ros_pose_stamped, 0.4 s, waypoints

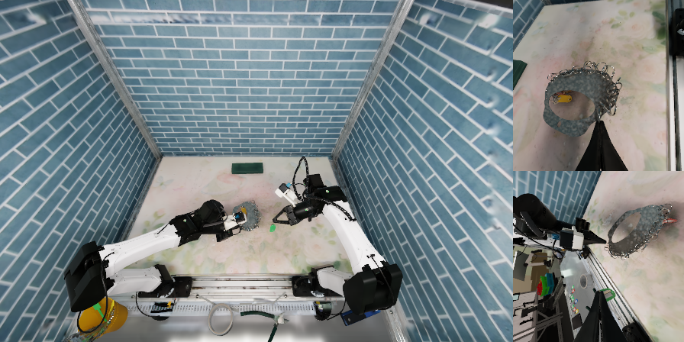R 180 -131 245, -5 83 -56, 51 -46 -72, 2. L 199 27 137, 29 -64 -71, -95 -26 -16, 1. Camera -131 -50 894, 65 -1 -76, -1 -100 1
right_pose: {position: {x: 0.1803, y: -0.1311, z: 0.2448}, orientation: {x: -0.848, y: -0.247, z: -0.104, w: 0.457}}
right_gripper: {position: 0.0016}
left_pose: {position: {x: 0.1992, y: 0.0266, z: 0.1375}, orientation: {x: 0.716, y: -0.587, z: 0.340, w: 0.166}}
left_gripper: {position: 0.0015}

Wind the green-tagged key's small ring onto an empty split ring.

right_pose: {position: {x: 0.1658, y: -0.0986, z: 0.2444}, orientation: {x: -0.874, y: -0.165, z: -0.056, w: 0.454}}
right_gripper: {position: 0.0004}
left_pose: {position: {x: 0.1884, y: 0.0126, z: 0.1562}, orientation: {x: 0.561, y: -0.704, z: 0.342, w: 0.270}}
left_gripper: {position: 0.0000}
